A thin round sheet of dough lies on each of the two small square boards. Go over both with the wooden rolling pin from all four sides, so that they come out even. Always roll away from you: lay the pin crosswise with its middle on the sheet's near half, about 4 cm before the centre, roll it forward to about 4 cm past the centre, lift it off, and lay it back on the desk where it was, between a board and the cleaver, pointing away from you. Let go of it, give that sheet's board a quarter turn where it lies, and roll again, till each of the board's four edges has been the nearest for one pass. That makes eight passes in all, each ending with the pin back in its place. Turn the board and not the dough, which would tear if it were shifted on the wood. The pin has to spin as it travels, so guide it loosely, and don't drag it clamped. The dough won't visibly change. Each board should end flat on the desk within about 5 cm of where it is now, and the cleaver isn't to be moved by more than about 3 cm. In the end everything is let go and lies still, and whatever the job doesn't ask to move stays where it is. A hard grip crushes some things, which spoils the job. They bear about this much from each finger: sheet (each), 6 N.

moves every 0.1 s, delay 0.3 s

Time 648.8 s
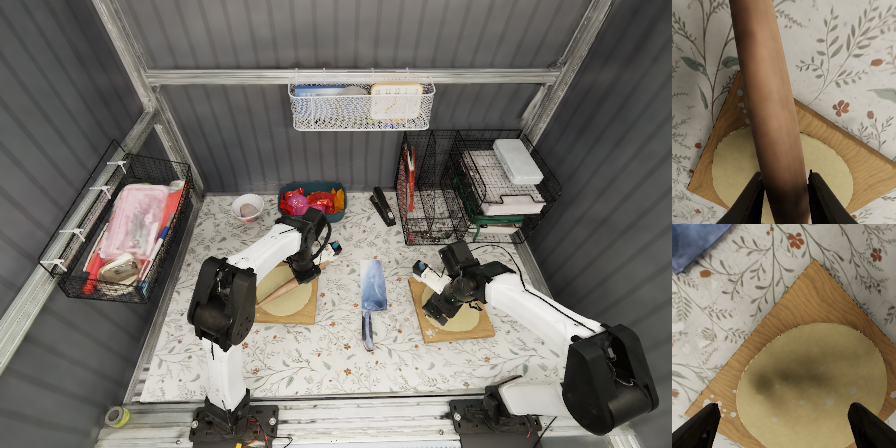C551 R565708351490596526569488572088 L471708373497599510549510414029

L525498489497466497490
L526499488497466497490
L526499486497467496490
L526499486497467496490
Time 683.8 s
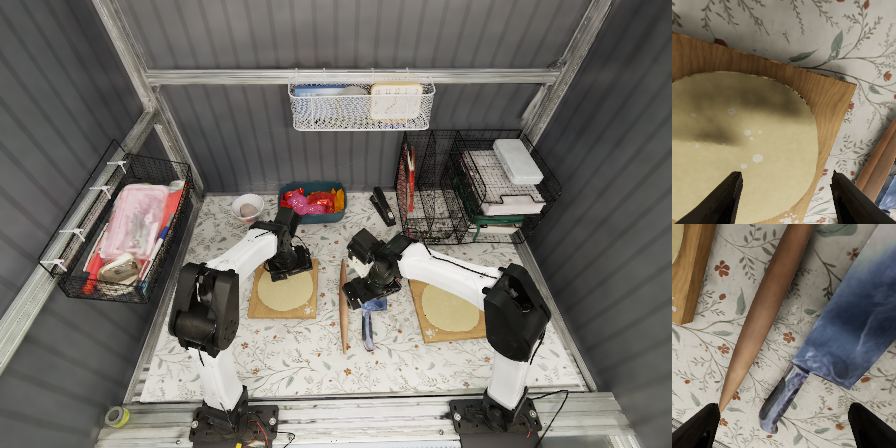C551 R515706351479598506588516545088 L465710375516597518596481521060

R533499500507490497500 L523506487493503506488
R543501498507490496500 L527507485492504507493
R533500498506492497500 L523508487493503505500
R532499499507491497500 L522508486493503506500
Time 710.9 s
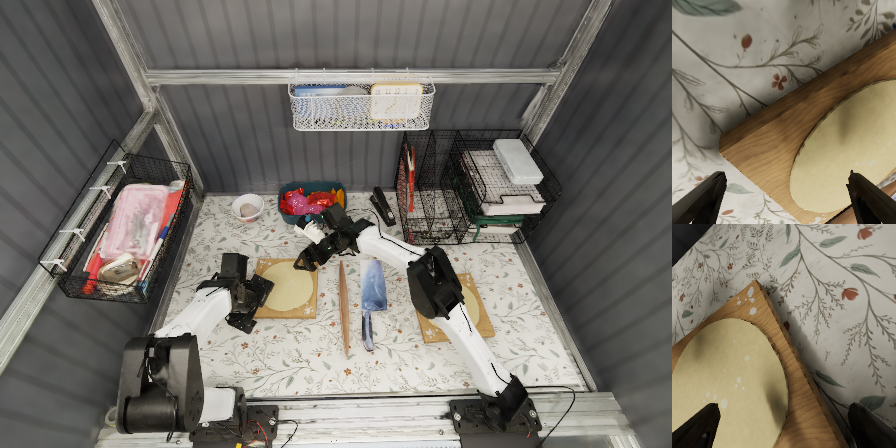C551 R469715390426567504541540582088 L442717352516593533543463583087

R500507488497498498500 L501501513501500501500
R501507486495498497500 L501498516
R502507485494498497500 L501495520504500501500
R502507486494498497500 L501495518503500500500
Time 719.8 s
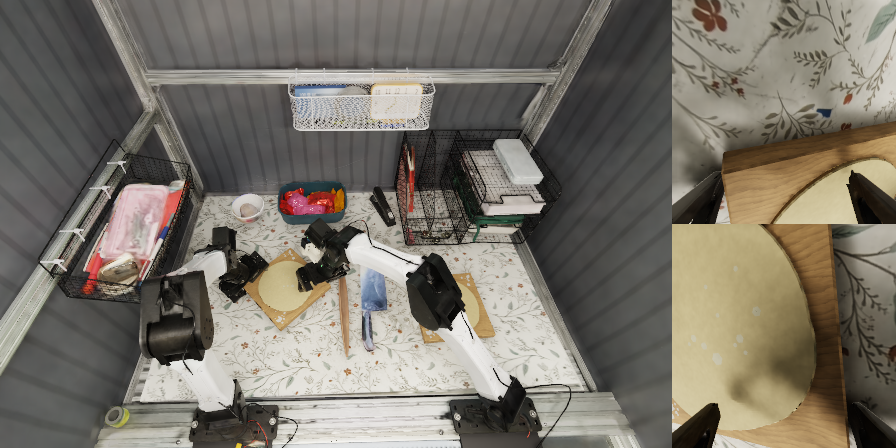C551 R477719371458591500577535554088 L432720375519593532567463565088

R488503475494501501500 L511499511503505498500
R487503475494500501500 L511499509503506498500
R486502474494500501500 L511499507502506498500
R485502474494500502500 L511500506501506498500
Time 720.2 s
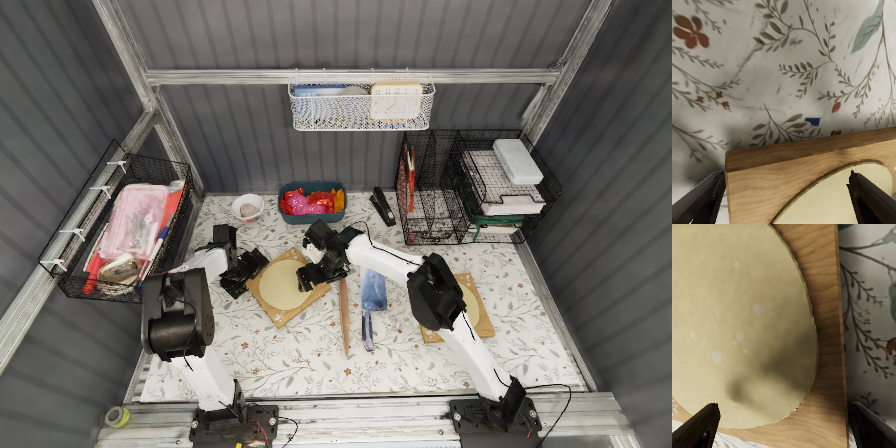C551 R478720370459591500579535550088 L433720378520592534567462564088

R485502473493500502500 L511500506501506499500
R484502472493500502500 L512500505501506499500
R484502473493500502500 L512500503500506499500
R483502472494500502500 L512500503500506498500
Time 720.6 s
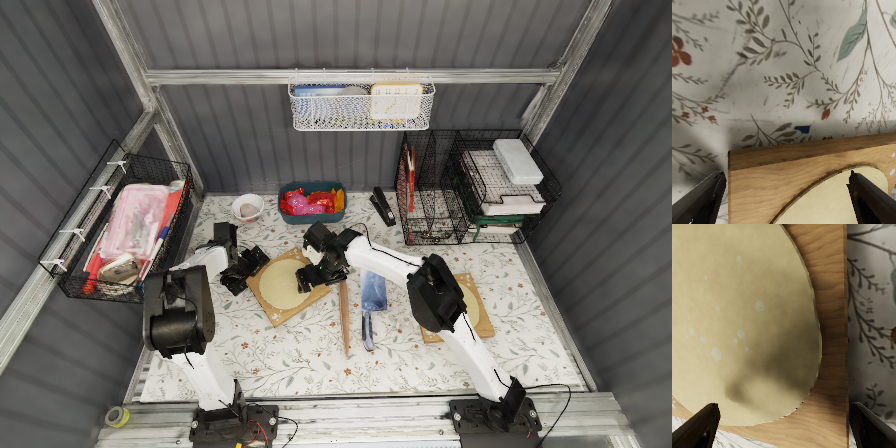C551 R478720369460592501582535546088 L433720380521591535569461561088

R482501471494500503500 L512500503500506498500
R482501471494500503500 L512501502500506498500
R482501473494500503500 L513501501499506498500
R481501474494500504500 L513501501499505498500
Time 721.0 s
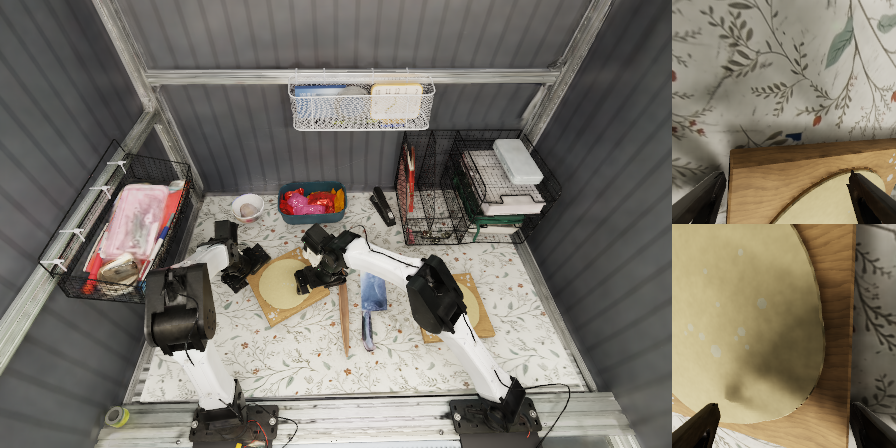C551 R477720367461592501584535542088 L433720382521591536571461558088

R481501475495500504500 L513501500498505498500
R481501474495500504500 L513501500498506499500
R480501475495500504500 L513501499498506499500
R480500476495500504500 L514502499498506499500
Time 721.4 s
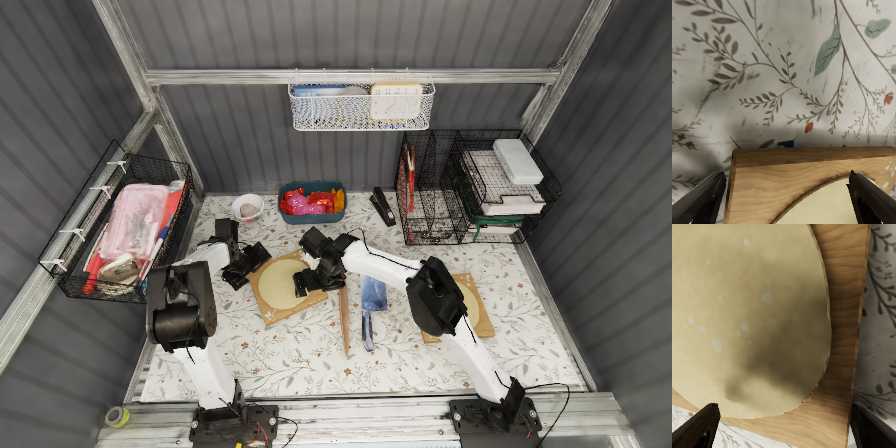C551 R476719364462593502586535538088 L433720384521590537573460556088

R480500477496500505500 L514502498498506498500
R480500477496500505500 L514502498498506498500
R480499477496500505500 L515502498498506498500
R479499478496500505500 L515502498498506498500
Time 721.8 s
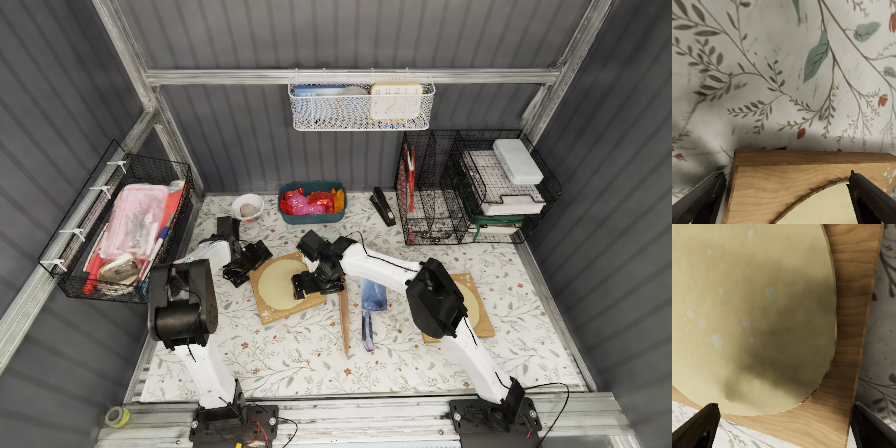C551 R475720362463593502588534534088 L433720386521590538575460553088

R480499479496500505500 L516502498498505498500
R480499480497500505500 L516502498498505498500
R480499480497500505500 L516502497497506498500
R479499481498500505500 L517502497497506498500
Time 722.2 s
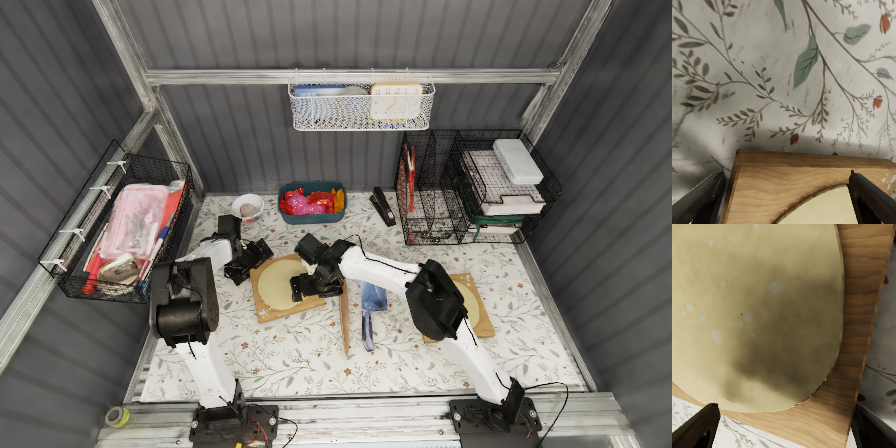C551 R474720360463593502589534530088 L434720388521590538577460550088

R479498482498500506500 L517502497497506498500
R480498482498500506500 L517502496497506498500
R479498483498500506500 L518503496497506498500
R479498483498500506500 L518503496497506498500
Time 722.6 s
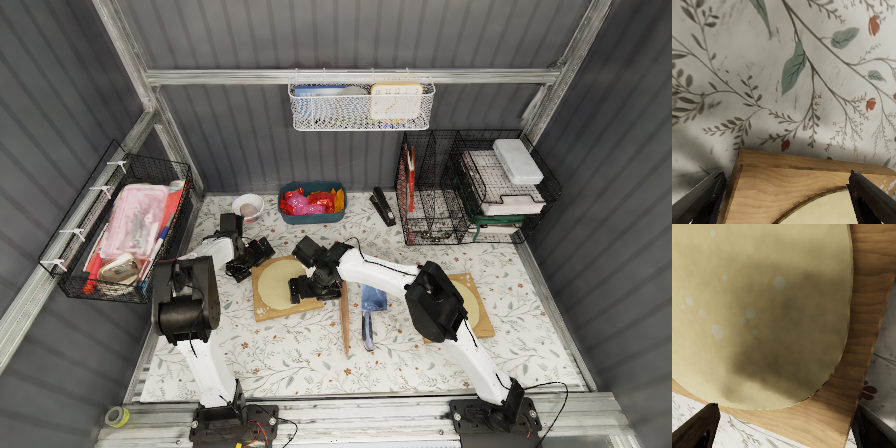C551 R474720358464593503590534526088 L435720390521590539578460548088

R479498483499500506500 L518503496497506498500
R479498483499500506500 L519503495497506498500
R479498484500500506500 L519503495497506498500
R478497485500500506500 L520503495497505498500
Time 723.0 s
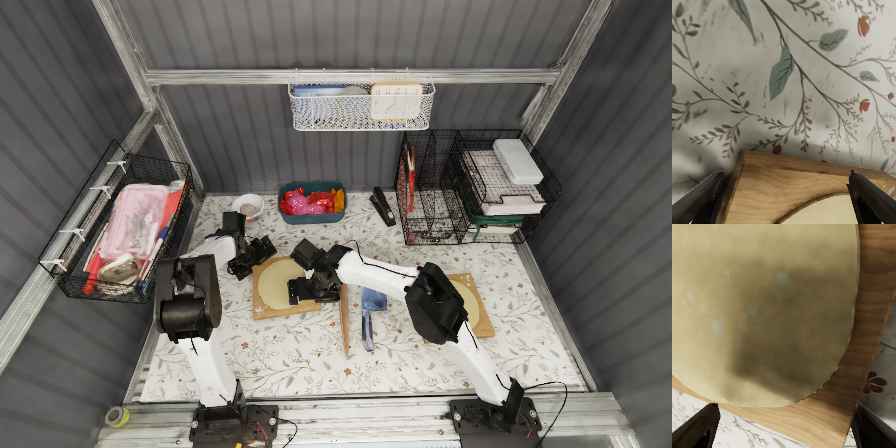C551 R473720357464593504591535522088 L436720392522589540580461545088

R478497486500501506500 L520503495497505498500
R478496487500501506500 L520503494497505498500
R483496490500499506500 L516502492496504498500
R488495493499498505500 L511501490495504498500
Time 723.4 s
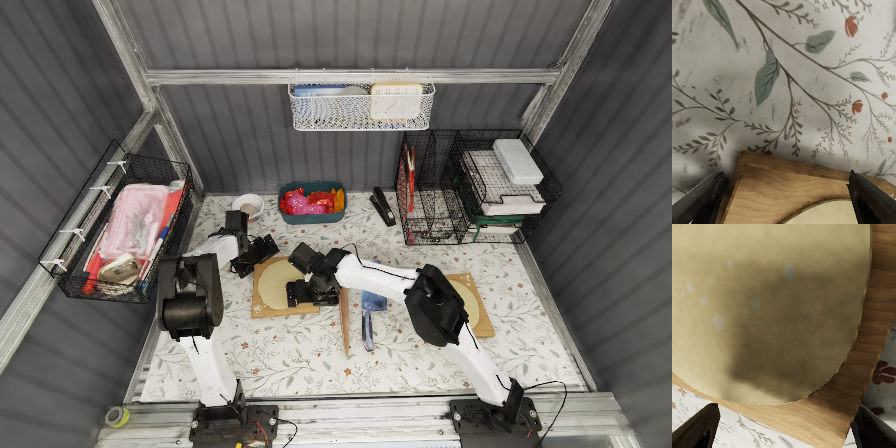C551 R472720355464593505592534518088 L437720394522589541582461542088

R492495495498497504500 L507500489494503499500
R496495496497496503500 L505499488494502499500
R499494497496496502500 L502498488495502499500
R502494498495495501500 L500497488495501500500
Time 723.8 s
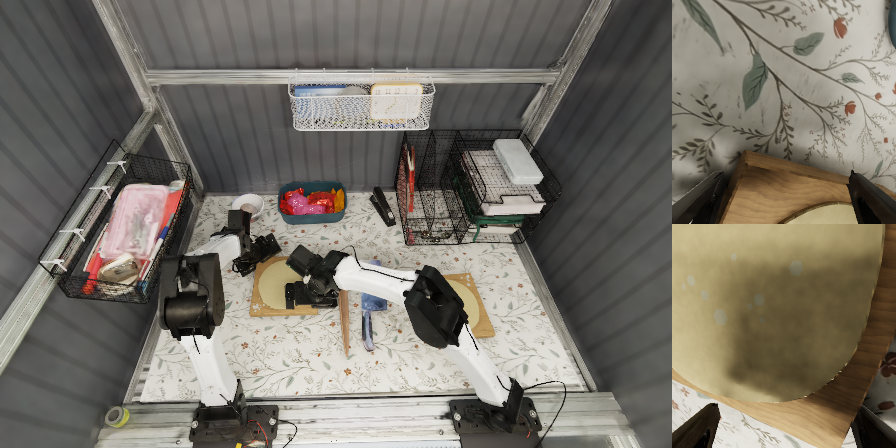C551 R471720354464593505592534516088 L439720395522588542583461540088

R504494497495495500500 L498496488495501500500
R506495499496496500500 L497495488495501500500
R508497501496496499500 L495495488495500501500
R510498501496497498500 L494495488495500501500
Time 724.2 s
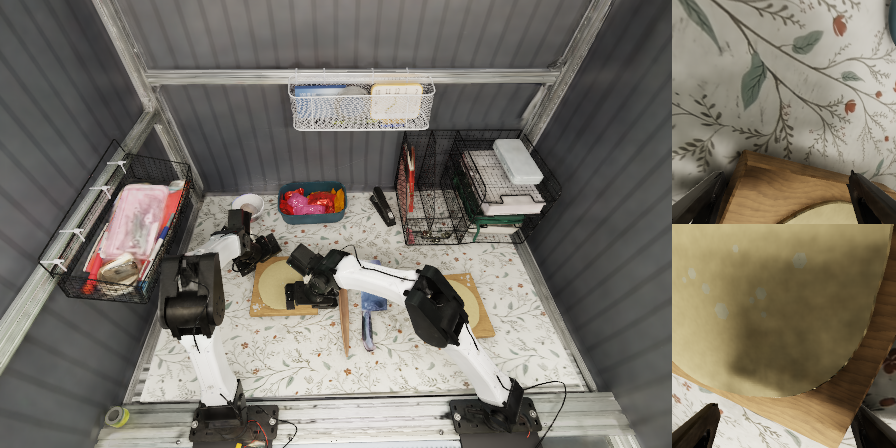C551 R471719353464593502592536517088 L439719395522589541584461539088

R508497500497497498500 L493495489495500501500
R505498499498497498500 L493495489495499501500
R502498498498497499500 L494496489495499502500
R501498498498497499500 L495498488495499502500
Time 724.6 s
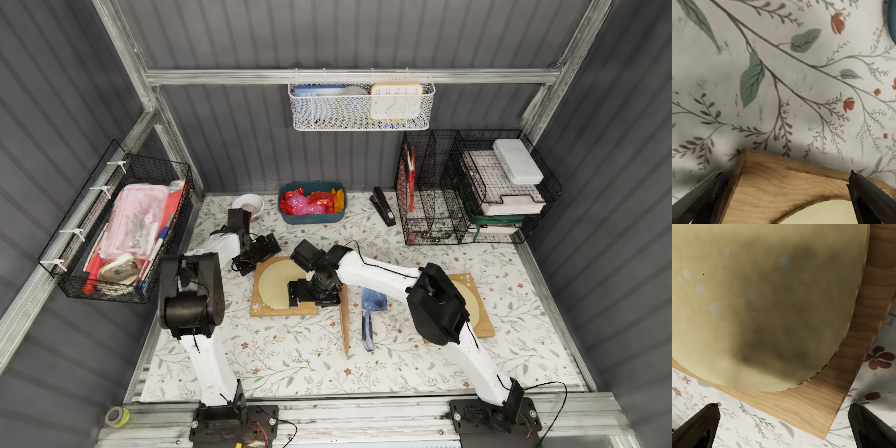C551 R474718354464593499592536517088 L439719394523589540584461538088

R500499498 L495498488495499502500
L495498488495499502500
R501503499 L495498490496499502500
R502506499 L495497493
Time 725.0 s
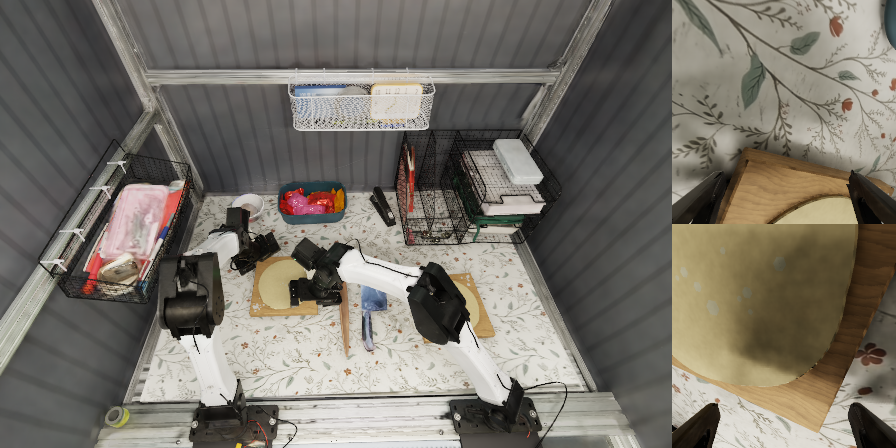C551 R474717354464593497592535518088 L438718394523589540584461539088

R502507499 L496495496
R501507500 L497494499
R501508500 L498494501
R500507500 L499496502
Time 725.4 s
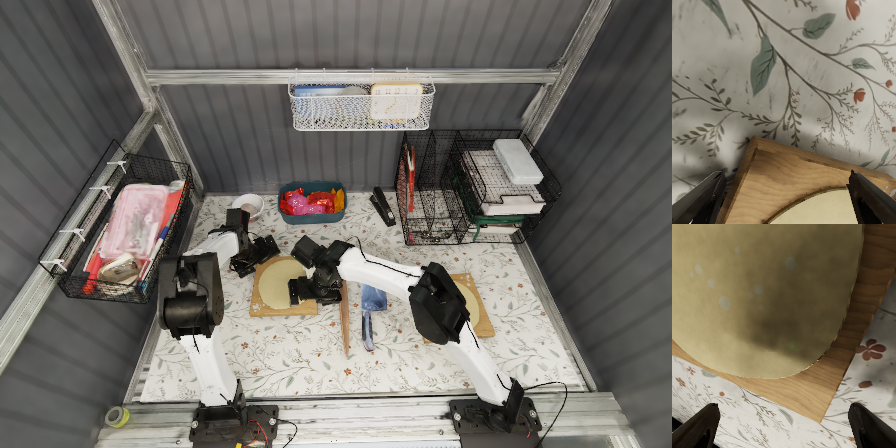C551 R474716353464593496591536519088 L438719392523591535584463541088

R500507500 L500499502
R500505500
hold
hold
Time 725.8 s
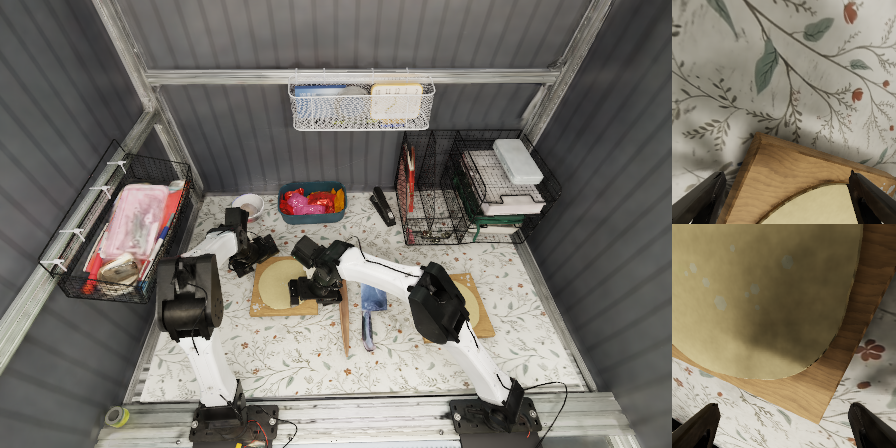C551 R474717353465594496592535519088 L437717391522591536584464541088

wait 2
R499493500 L500497501
R499489500 L500493501
R509477500502499500500 L507485497499502501500
R519468499503497498500 L513478492498503501500
R534468498505495497500 L523479485496505503500
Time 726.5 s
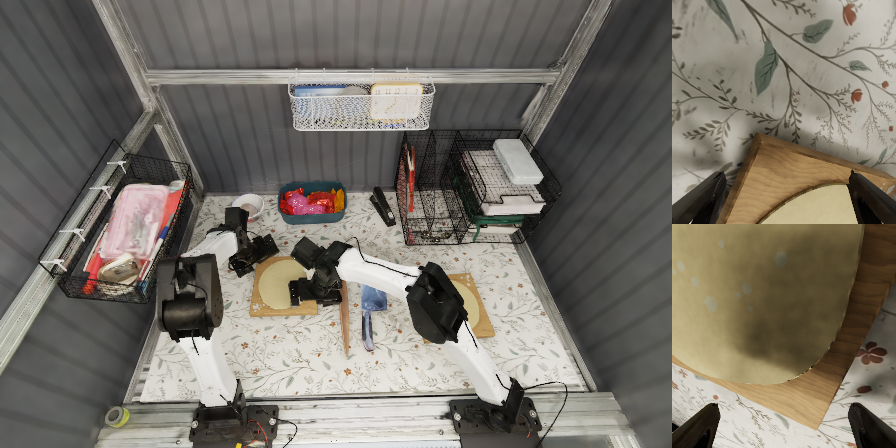C551 R474717353465594495592535519088 L437717392521591536584464540088

R544465498507493496500 L531484481495507504500
R550467497509492496500 L535491477493508504500
R536475499508493497500 L524498481493505503500
R537485498508492496500 L521501481493504503491
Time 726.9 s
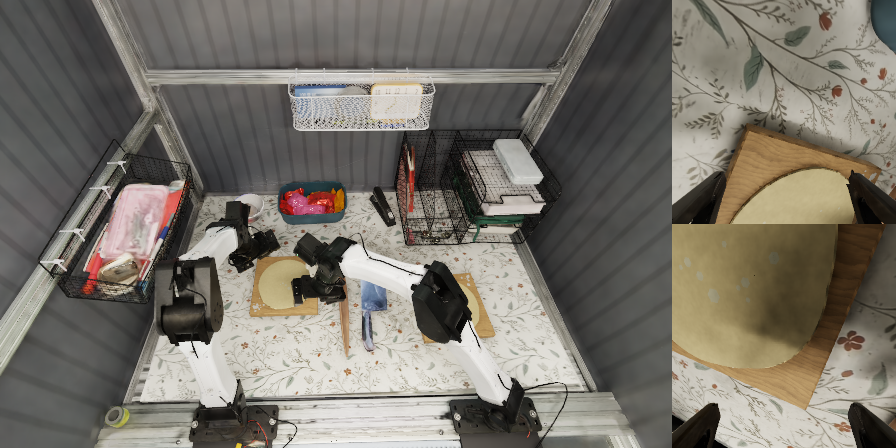C551 R479713353467594495592533522088 L440711391521591536586465538088

R540492498509491495500 L523501481494504504491
R549494497509491494500 L529500479494505505495
R537489501509493497500 L525500482495504504500
R534486504511492498500 L524501482494503504488
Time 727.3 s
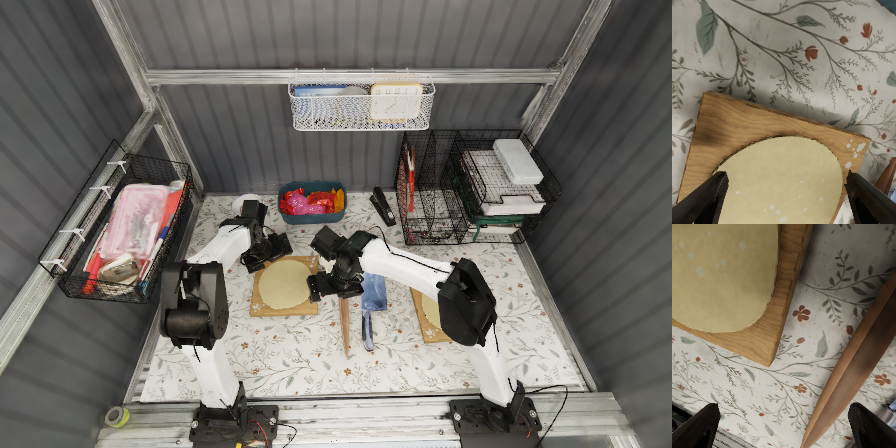C551 R491708353470595497591529530088 L449709386520593530590470532082

R536488504511491498500 L523501481494503504488
R545492500511490496500 L526501480493504505493
R536491501509492497500 L522501483494503504500
R536490502510492497500 L523502482494503504488
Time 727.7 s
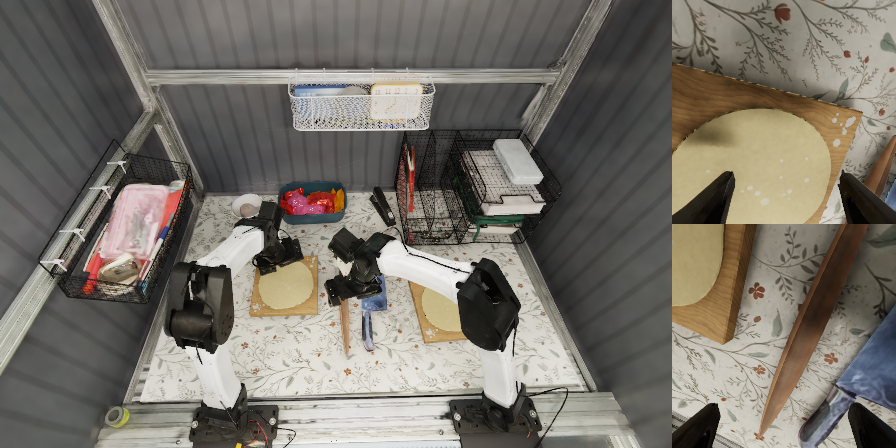C551 R503708352475597500590523537088 L458709382518595525593475526072

R537491502511491497500 L523504480493503505488
R546494499511490495500 L526505478492504506494
R536493500509492496500 L522506481493503505500
R535492502510491496500 L521509481492503506488
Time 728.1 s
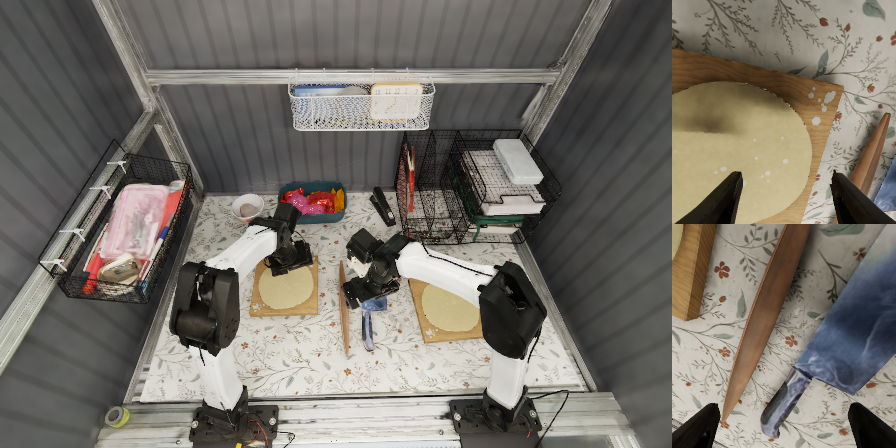C551 R515707352478597504587518545088 L466708378517596521596479520060

R538494501510490496500 L521513479491503507488
R547496498510490495500 L525513477490504508493
R537494499508492496500 L520515479491503507500
R535494500509491496500 L519516478490502507500
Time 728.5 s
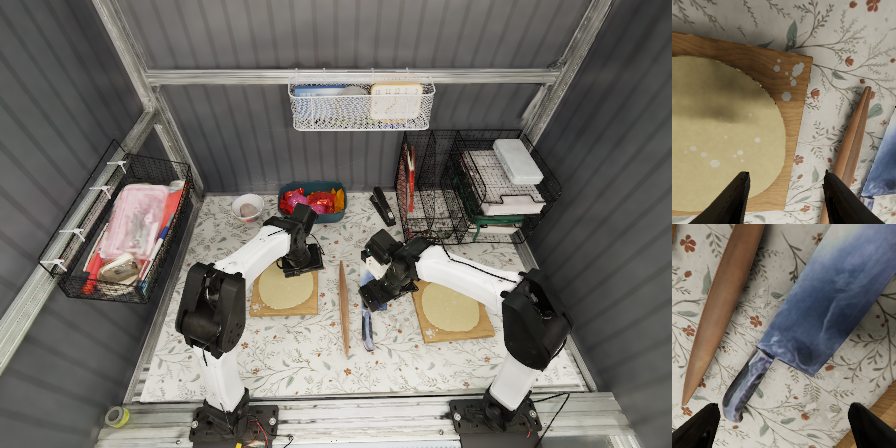C551 R526706352481598508584512552088 L474705374515597519597482514049

R537496499509490495500 L519516478490502508500
R547500496509490494500 L524516478490503508500
R537498498508492495500 L519516480491503507500
R533498499509491495500 L517518478490503508500
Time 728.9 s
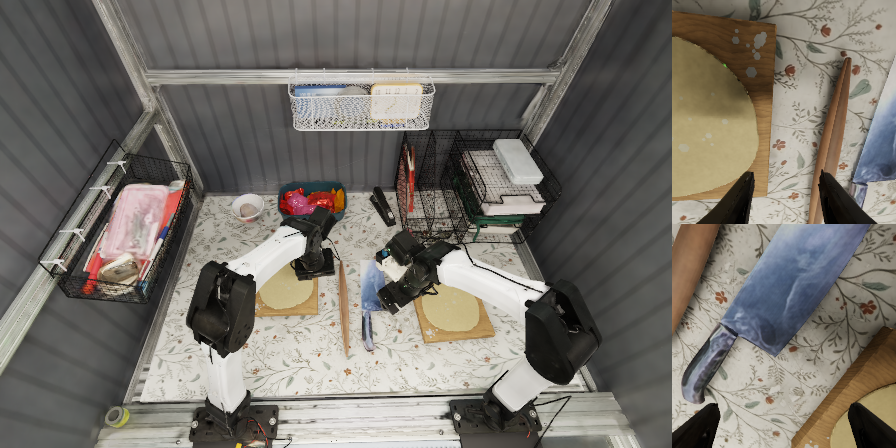C551 R538706352483598513581506559088 L482705370512598514599487508045

R530499499508491496500 L513519480491502508500
R532502497507492495500 L513519481491502508500
R529500498507493496500 L513519481491502508500
R522500498507493496500 L510517482492501508500
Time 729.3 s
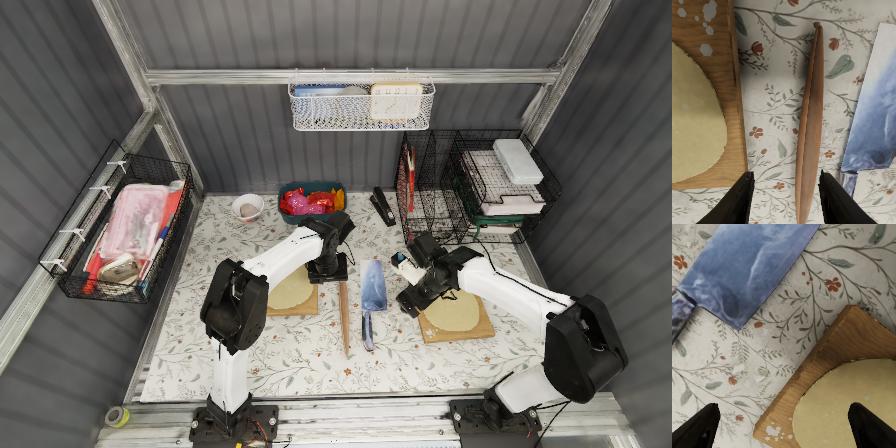C551 R550706351486597518577499564088 L491706366510599510599490503045

R517500498505494497500 L505516486493500507500
R514500498504495498500 L501516486493500507500
R513500498504496498500 L501516488494500506500
R513501497504497498500 L502516488494500506500
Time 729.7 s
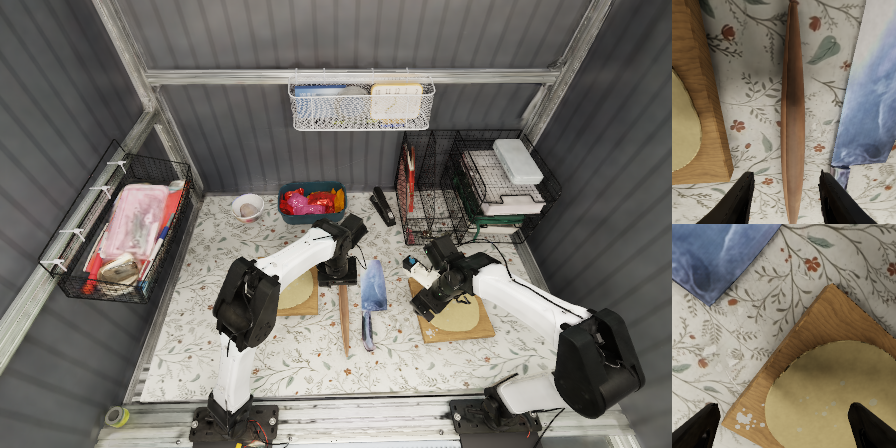C551 R558706351488597521573494568088 L496707363507600506600493499045

R512500496504497498500 L503517488494500506500
R512500497504497498500 L503516488494500507500
R512500497504497498500 L502516488494500507500
R509500497503498498500 L500516489494499506500
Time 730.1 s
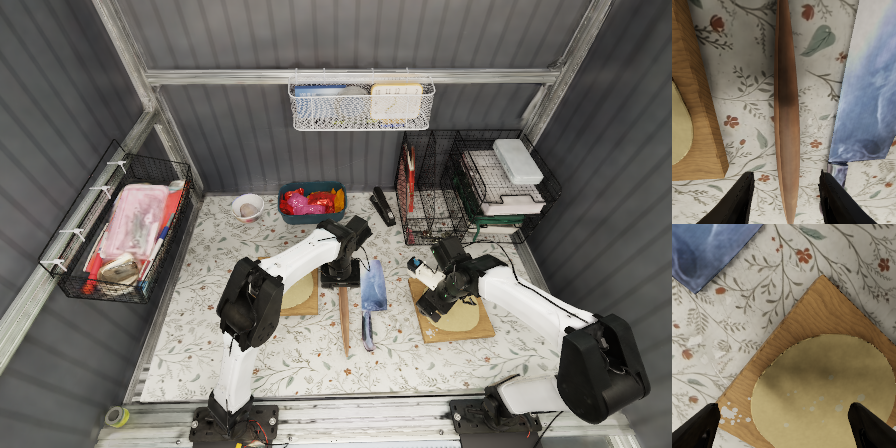C551 R561707352488597523570492570088 L498707362506600505600494497045

R506500497503499499500 L497516490494499506500
R504500497 L495515491495499506500
R504500496 L496515491495499505500
R503500496 L496515491495499505500
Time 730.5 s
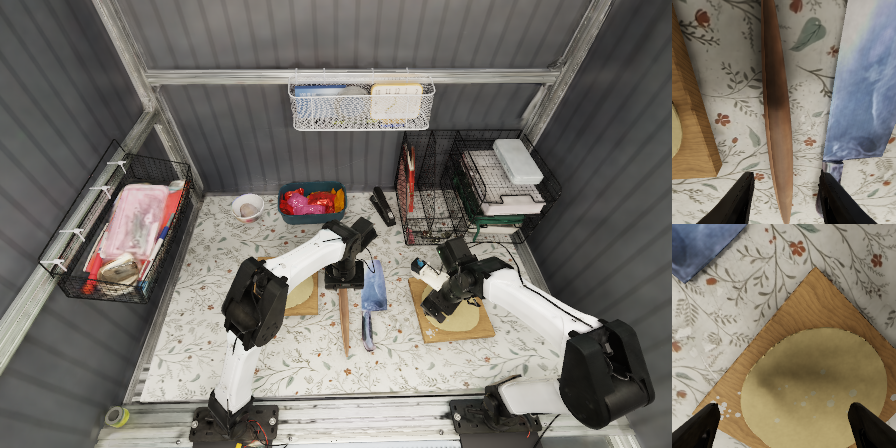C551 R564707352489596524569490572088 L500708361505600504600495496045

R503499496 L496515491495499505500
R502499497 L496513492496499505500
R502500499 L496509494497499504500
L497504496
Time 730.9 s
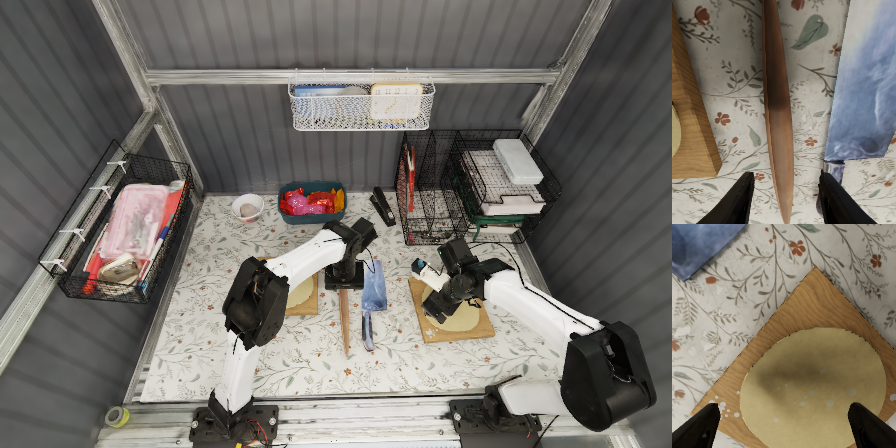C551 R564707351489596525569489572088 L500709361504600503600496496045

L498502498
L498502499
L499502499
hold
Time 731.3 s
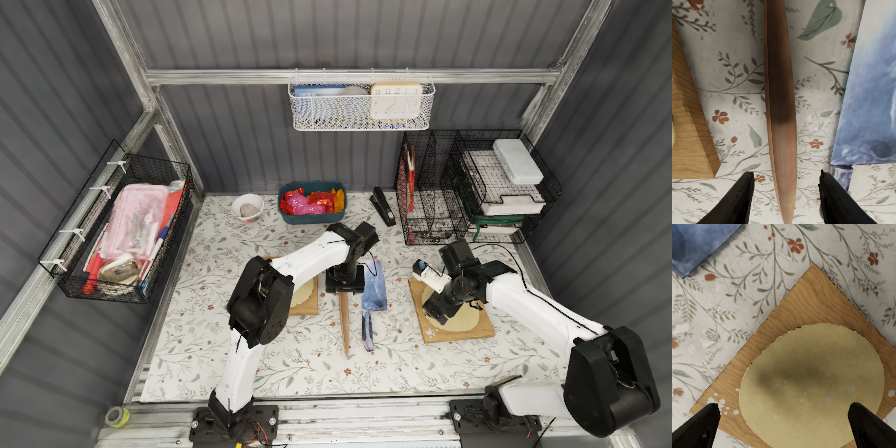C551 R565706351489596526569488572088 L499711359501600501600499497045

L499502499
hold
hold
hold
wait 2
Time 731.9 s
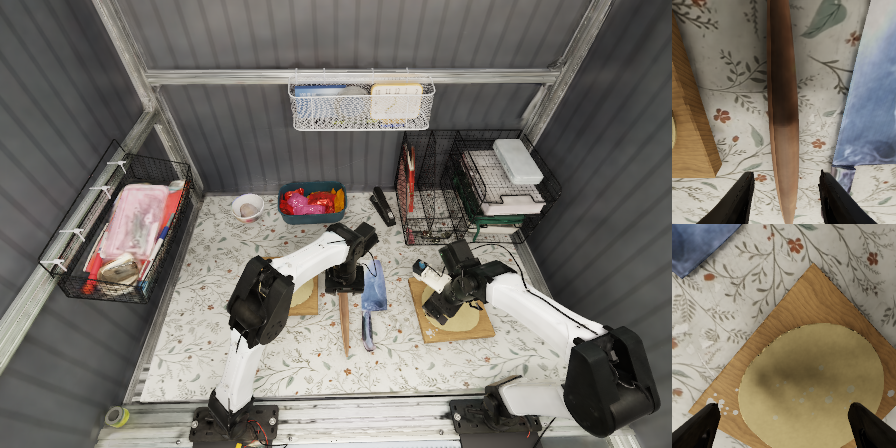C551 R565707351489596526569488572088 L499711359500600500600500498045

L500508496500498500500
L500515492500497500500
L500518490500496499500
L504513496502497498500
L506507503503497497500
L507504506504498496500
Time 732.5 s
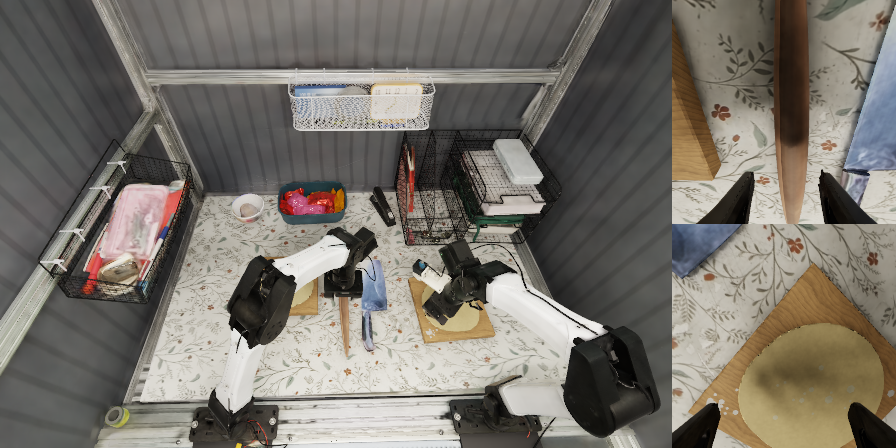C551 R565707351489596526569488572088 L497716356498600497600502499045

L506504505503499497500
L504506504502499497500
L504505504502499498500
L504507503
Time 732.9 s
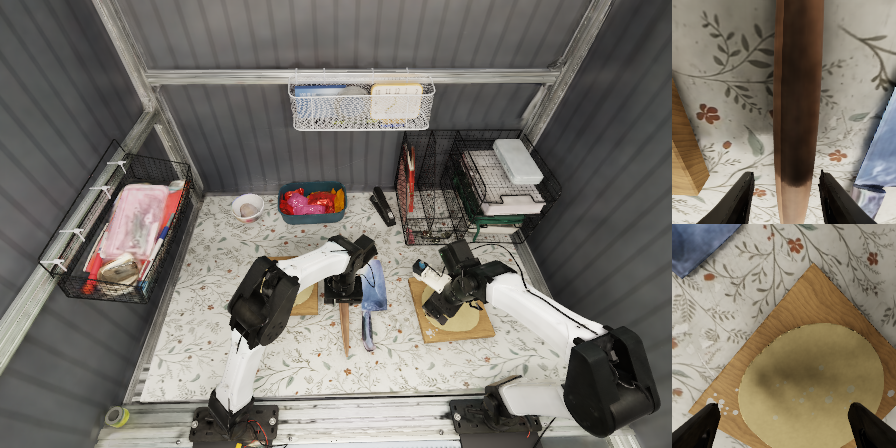C551 R565707351489596526569488572088 L497720355498600498600502501045

L503506503
L503504502
L503501502
L503500502
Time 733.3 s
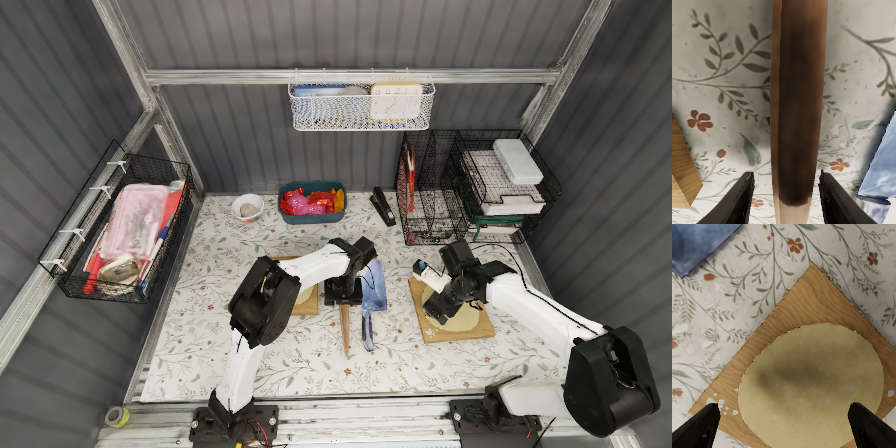C551 R565707351489596526569488572088 L498722355499600499600501501045

L502499502
L502499501
L502499501
hold
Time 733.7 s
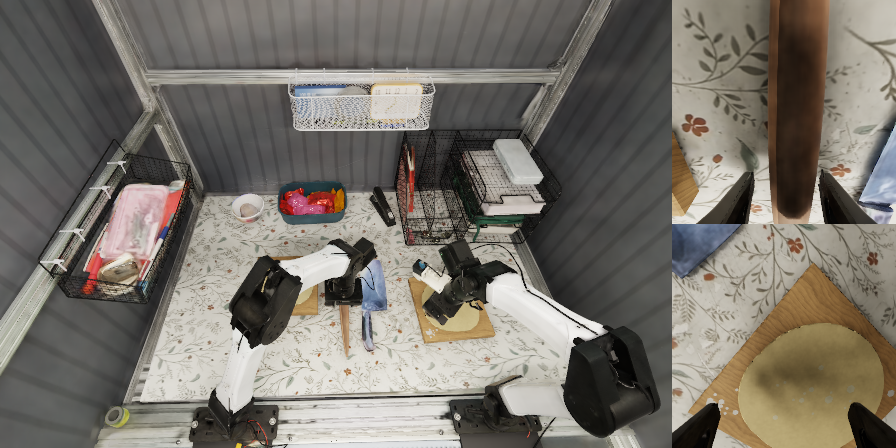C551 R565707351489596526569488572088 L498723355499600499600501502045

hold
hold
L501499500500501499474
L501499500500501499474
L500499500500500499486
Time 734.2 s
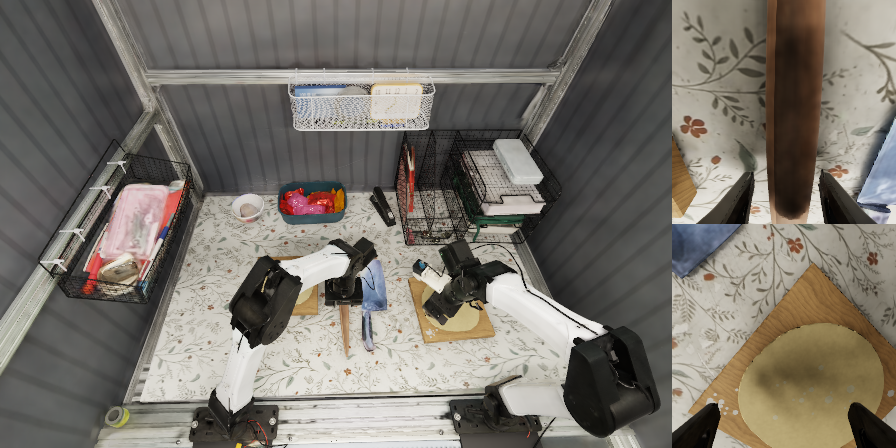C551 R565707351489596526569488572088 L498723356499600499600501502045

L500500500500501500493
L500500500500501500493
L500500500500501500493
L500493500
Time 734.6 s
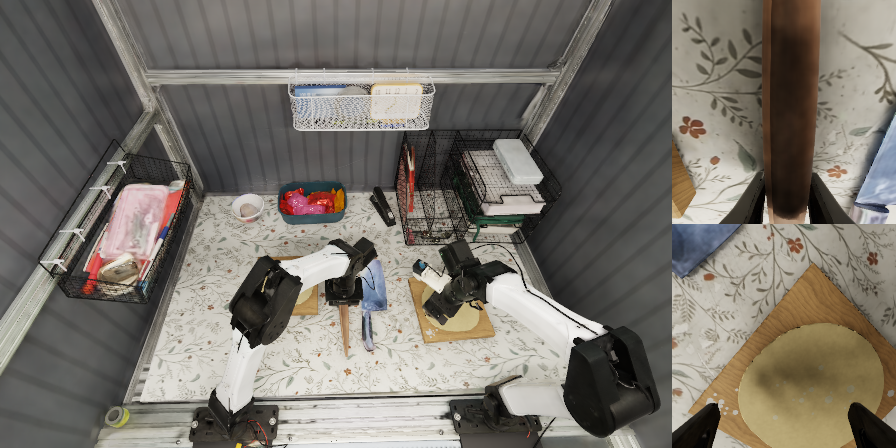C551 R565707351489596526569488572088 L498723356500600500600500502027

L500487500
L497472500500504500490
L495457502501507500490
L488453505503514500490
L481453506504521500490
L473463506505526501490
L469473508505528502490
L468483508505530503490
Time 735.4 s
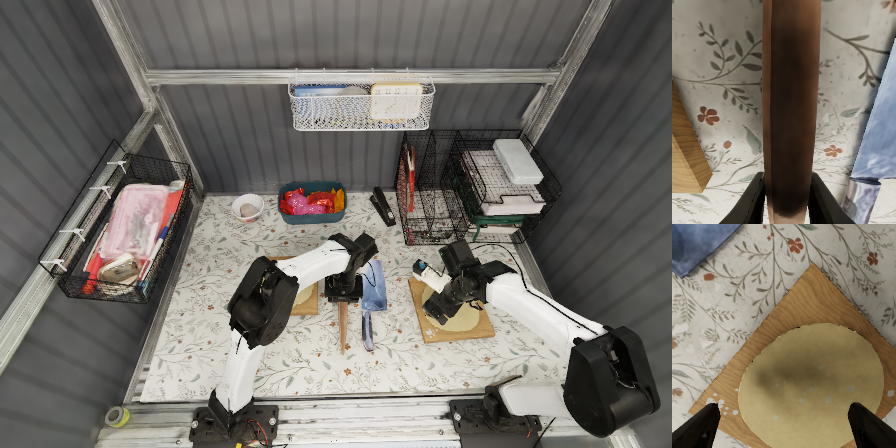C551 R565707351489596526569488572088 L497717355499600498600501494027

L469488506505531503490
L471488508506532503490
L472486510507532502490
L474485513508532501490
